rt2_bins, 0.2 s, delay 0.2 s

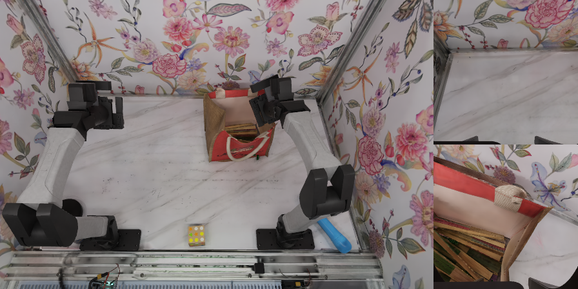R 393 -246 197, 69 15 -71, 38 -91 17, 59. L 337 301 234, 74 1 -67, -1 -100 -2, 74. Camera -198 -43 932, 54 -2 -84, -1 -100 2

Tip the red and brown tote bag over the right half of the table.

0 128 129 128 129 128 129 53 128 128 128 128 128 128 0
